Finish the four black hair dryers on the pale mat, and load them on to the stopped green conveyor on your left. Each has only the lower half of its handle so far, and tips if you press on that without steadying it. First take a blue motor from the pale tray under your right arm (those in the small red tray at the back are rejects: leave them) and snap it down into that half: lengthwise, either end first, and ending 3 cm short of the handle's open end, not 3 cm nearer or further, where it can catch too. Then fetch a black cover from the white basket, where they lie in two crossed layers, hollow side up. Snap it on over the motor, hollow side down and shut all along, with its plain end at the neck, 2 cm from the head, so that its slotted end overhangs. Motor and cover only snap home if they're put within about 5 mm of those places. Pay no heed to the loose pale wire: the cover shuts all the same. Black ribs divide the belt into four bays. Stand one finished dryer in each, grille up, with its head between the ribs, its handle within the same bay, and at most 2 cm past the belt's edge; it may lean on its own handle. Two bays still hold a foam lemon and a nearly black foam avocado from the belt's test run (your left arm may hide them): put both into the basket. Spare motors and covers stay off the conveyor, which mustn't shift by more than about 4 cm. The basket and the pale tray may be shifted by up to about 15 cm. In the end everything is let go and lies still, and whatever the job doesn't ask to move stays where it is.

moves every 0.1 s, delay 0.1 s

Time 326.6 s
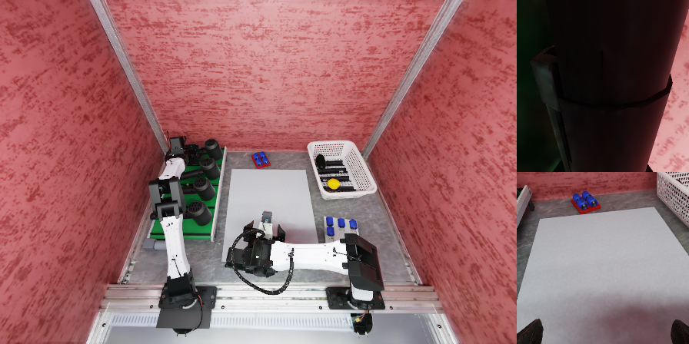C551 R511679333516543589599497484090 L425702443524555580491419559035

L501496501
hold
L500502500
L500502500
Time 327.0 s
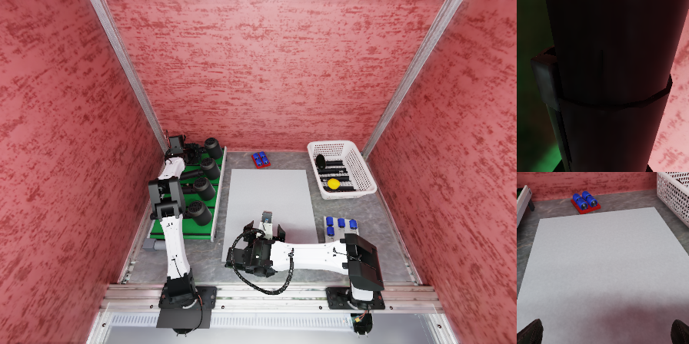C551 R511679333516543589599497484090 L425700444525554580492418557035

L500502500
L500502500
L499502500
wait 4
L500504500
L499506501
L499511500
L499516500
L499519499
L499523498
L499523497
L499519498
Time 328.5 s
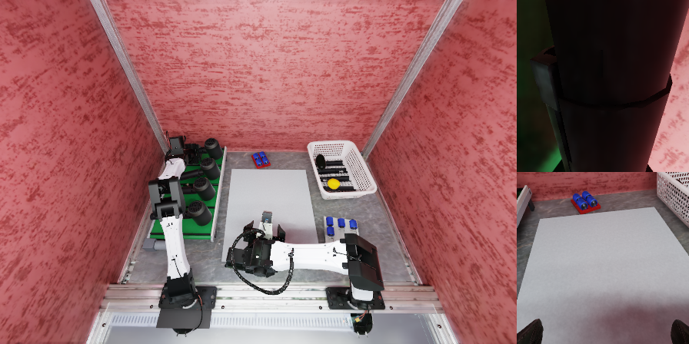C551 R511679333516543589599497484090 L425701444525553581493418556035

L499516499
L499515499
L499516498
L499516498497500500490
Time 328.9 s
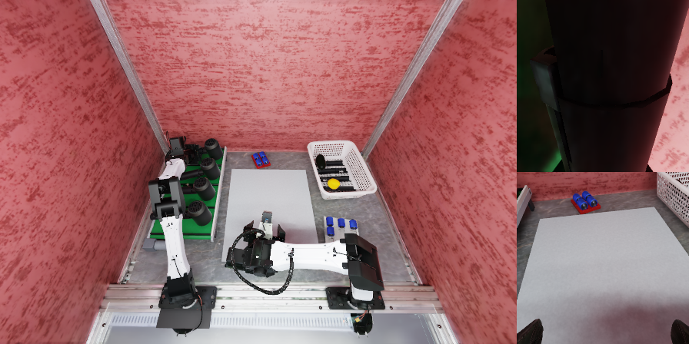C551 R511679333516543589599497484090 L425701444525553581493417556035

L499512498497500500518
L499507498497500500518
L499507498497500499516
L499509498
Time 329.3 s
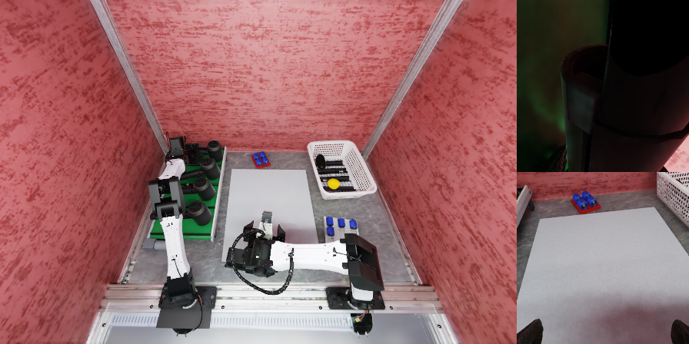C551 R511679333516543589599497484090 L425701444525552582493417555051

L498510498497499500500
L497511497496498500500
L496511497496498500500
L496513496495498500500
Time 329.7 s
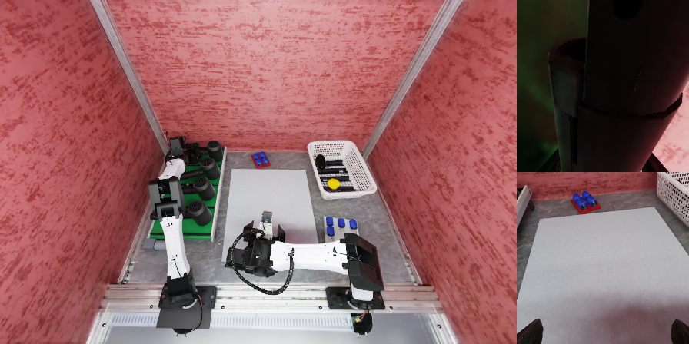C551 R511679333516543589599497484090 L426700445526550582493416554051

L497513496495498500500
L497513496495498500500
L497512497495498500500
L498510498496498500500
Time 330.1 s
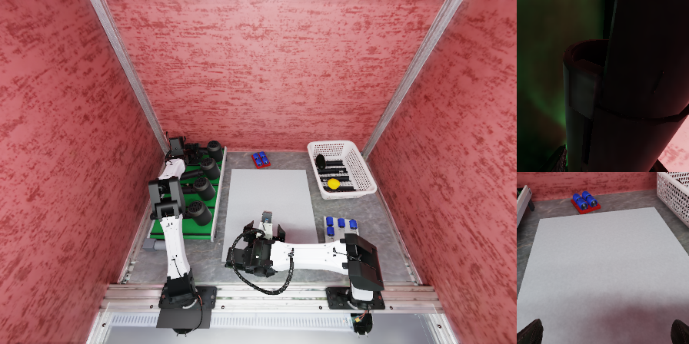C551 R511679333516543589599497484090 L426701444526552581493417555051

L499507499
L499505500
L499503501
L500503501
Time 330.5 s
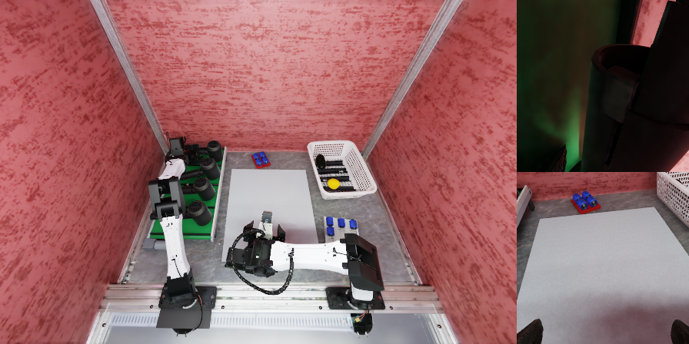C551 R511679333516543589599497484090 L425702443525554580492418557051

L500503501
L501503501
L501504500
L501503500
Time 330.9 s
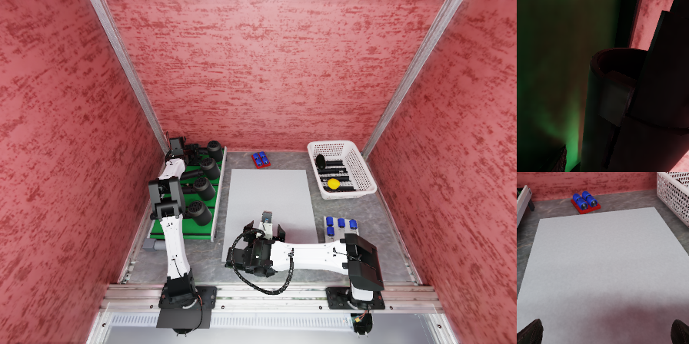C551 R511679333516543589599497484090 L425702444525554581492418557051

L501503500
L501503500
L501503500
L501503500
L499495495501501500506
L497488491502501500506
L495484483
L493481475
L492477469497500500500
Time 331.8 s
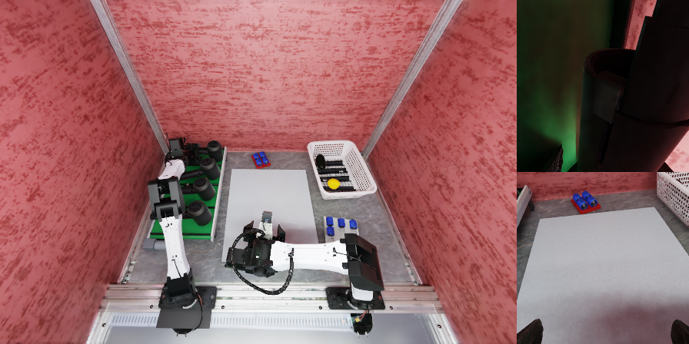C551 R511679333516543589599497484090 L424702442525552582492417555057

L492473469497501500500
L495463469497502500500
L498452470
L500446468498502501500
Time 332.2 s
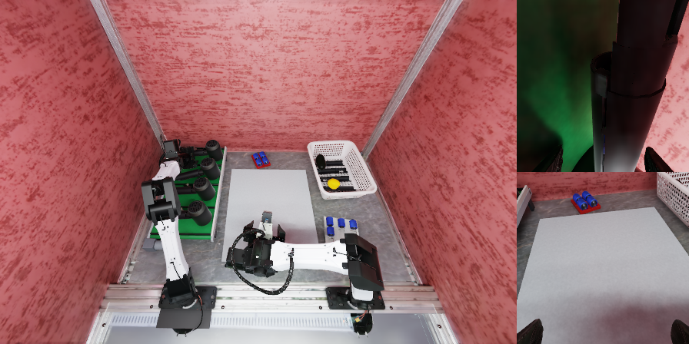C551 R511679333516543589599497484090 L421700434524558578490421561057

L500447465496501502500
L499456458488498503500
L497467451480496505500
L498478444473495506500
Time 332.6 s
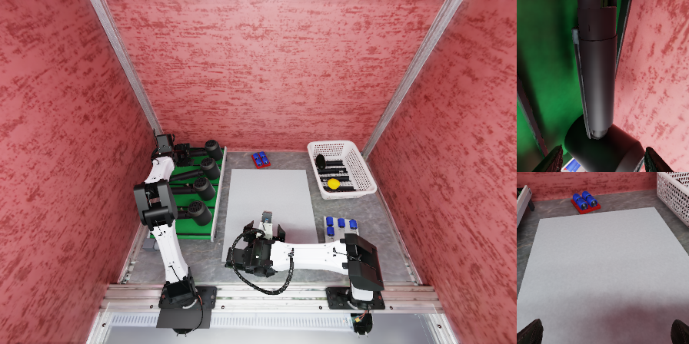C551 R511679333516543589599497484090 L420689426523563574490426566057

L499483438469494506500
L500487438468494506500
L500488441469494505500
L501495447475495505500
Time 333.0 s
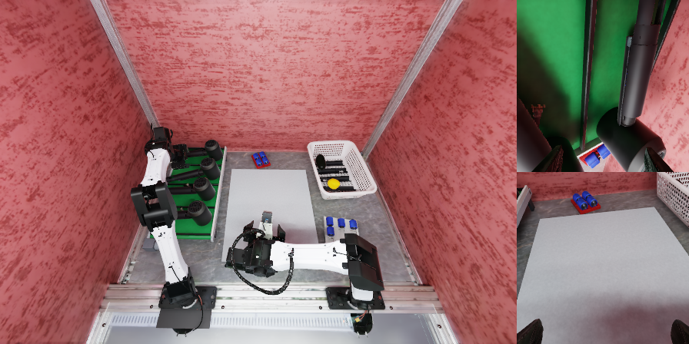C551 R511679333516543589599497484090 L418682412514583554488447584057

L503511451478497503500
L505528456481499501500
L504525463488500500500
L504508475495501500500
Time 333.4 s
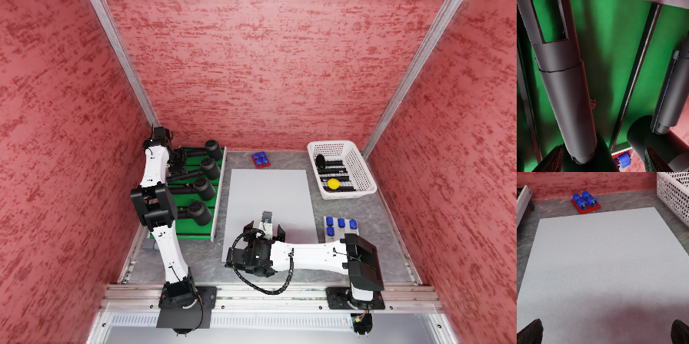C551 R511679333516543589599497484090 L418691402512592536486465593057

L502489486
L501475496505501503500
L501474496505501503500
L501477494504501502500
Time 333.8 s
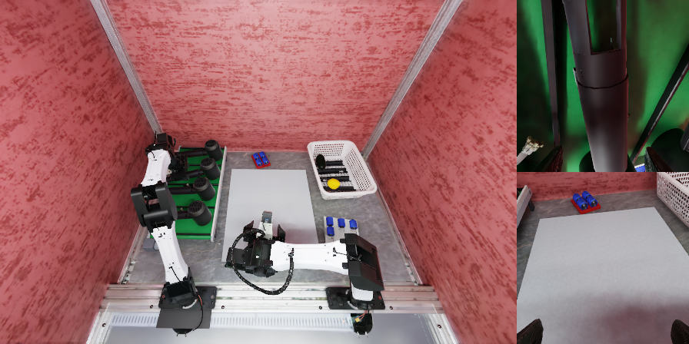C551 R511679333516543589599497484090 L418693400512593535486467593057

L500481494503501502500
L501489494
L501499496
L500507496
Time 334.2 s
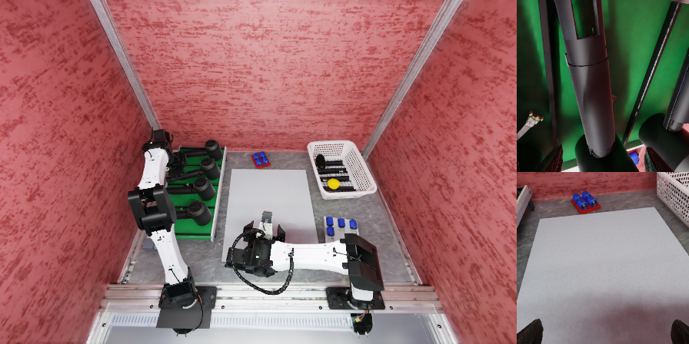C551 R511679333516543589599497484090 L418686399511591539487462592057

L500508497
L501506498
L501504499
L500504500
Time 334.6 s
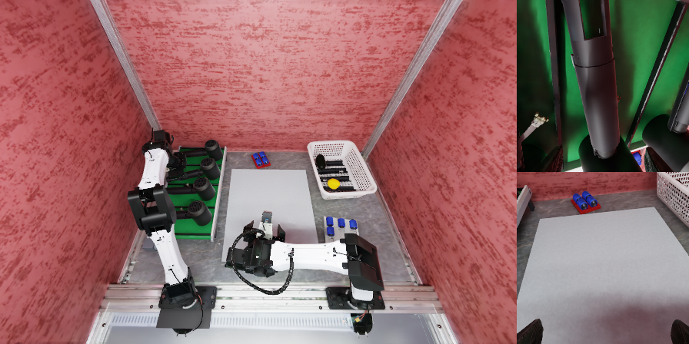C551 R511679333516543589599497484090 L419687398511592538487464592057

L500503501
L500503501
L500503501
L499503501
L499503501
L500503501
L500503501
L500502501
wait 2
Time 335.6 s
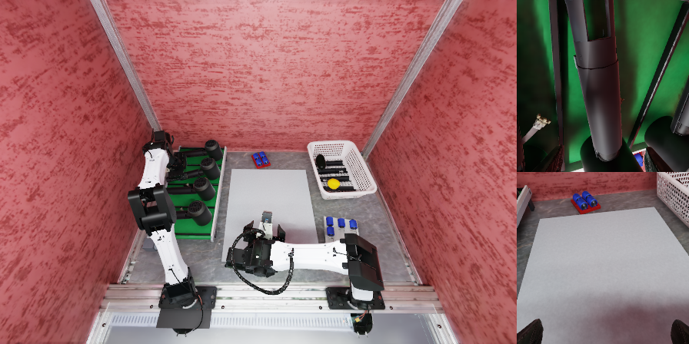C551 R511679333516543589599497484090 L419688398511592537487465593057

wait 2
L500505506501500500500
L500511511503501500500
L501517513
L503521512
L504523510501502500500
